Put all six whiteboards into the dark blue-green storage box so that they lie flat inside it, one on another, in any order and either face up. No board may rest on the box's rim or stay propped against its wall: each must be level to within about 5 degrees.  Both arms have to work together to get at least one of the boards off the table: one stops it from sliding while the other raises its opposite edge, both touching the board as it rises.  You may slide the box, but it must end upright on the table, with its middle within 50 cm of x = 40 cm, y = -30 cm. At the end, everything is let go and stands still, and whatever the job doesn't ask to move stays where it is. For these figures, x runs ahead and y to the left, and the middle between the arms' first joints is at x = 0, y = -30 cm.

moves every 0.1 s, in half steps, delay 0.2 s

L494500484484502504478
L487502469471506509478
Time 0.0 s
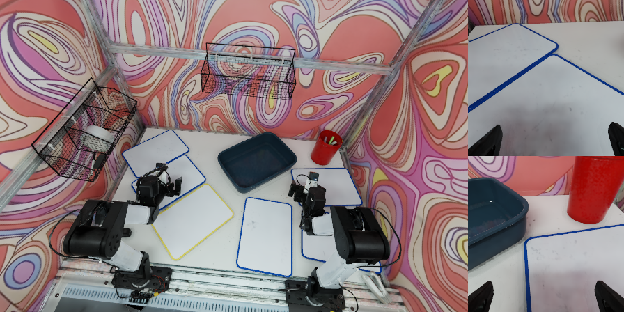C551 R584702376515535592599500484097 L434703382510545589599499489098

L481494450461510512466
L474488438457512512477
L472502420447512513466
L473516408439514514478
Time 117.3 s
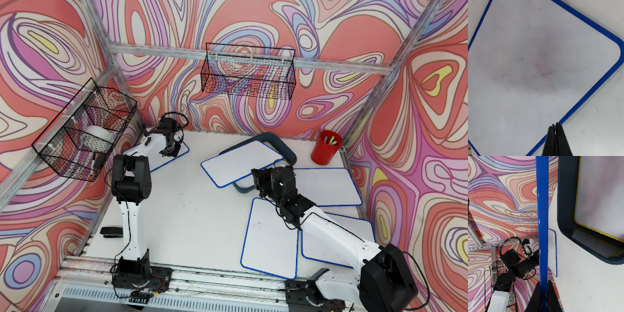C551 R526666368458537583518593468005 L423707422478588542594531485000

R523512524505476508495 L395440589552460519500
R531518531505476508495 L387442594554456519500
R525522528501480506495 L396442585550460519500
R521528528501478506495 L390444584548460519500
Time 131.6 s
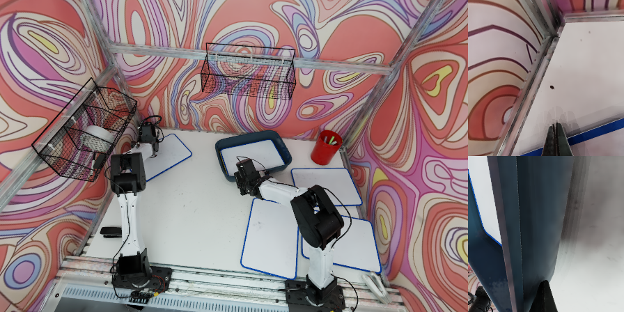C551 R509708385476576561526566429000 L387717442450562560586539531000

R488502539500520498500 L548524457491506493500
R495504531500518496500 L548524461489506493500
R501504526500516496500 L545522465489506493500
R508504517500512496500 L536520474489506493500
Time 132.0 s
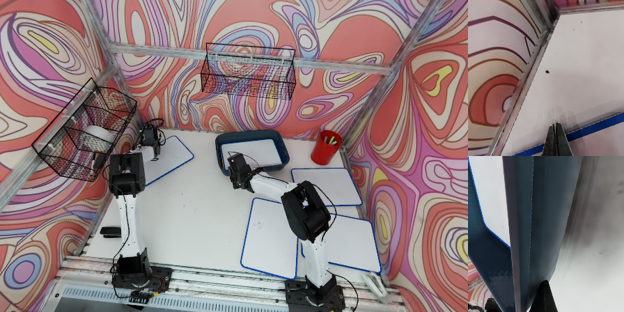C551 R504708391480575563521566428000 L390717438450562561586540531000

R511504511500510498500 L532518479489506493500
R513502491500508498500 L528518483489506493500
R513498474500508496500 L527516485491506493500
R529488453495498486500 L527516485491506493500
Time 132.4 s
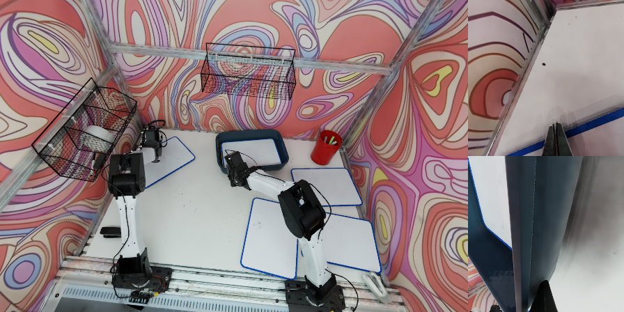C551 R503708393482575563519566427000 L392717436450562561586540531000

R542476435492490479500 L527516485491506493500
R564458433492486477500 L525516487491506493500
R576452436494484479500 L525516487491506493500
R588464437494482477500 L525516487491506493500
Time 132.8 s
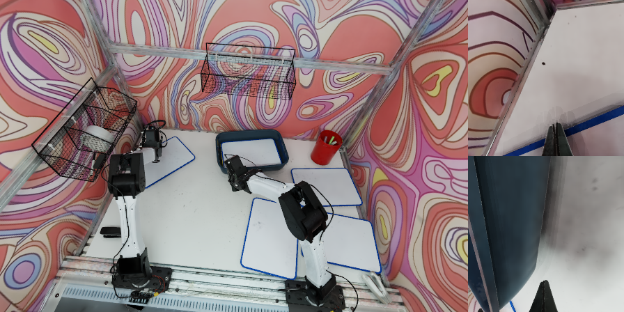C551 R505709387485579560524561425000 L392717436450562561586540531000

R571484450492486481500 L525516487491506493500
R578494454490486479500 L525516487491506493500
R579496452488484481500 L525516487491506493500
R592494440488482479500 L525516487491506493500
